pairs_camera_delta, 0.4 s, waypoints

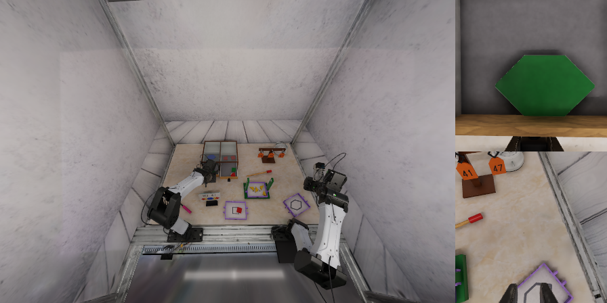R 454 165 712, 19 -6 98, 97 19 -17, 21. L -127 191 904, -1 27 96, 100 0 1, 20. Camera 902, 0 -65 -76

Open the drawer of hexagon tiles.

R: position x=+0 y=+1 z=+3 rotation rx=-0.4 ry=-0.7 rz=-0.4 grip=+1 | L: position x=-3 y=+20 z=-14 rotation rx=-3.5 ry=+0.0 rz=+0.0 grip=-12
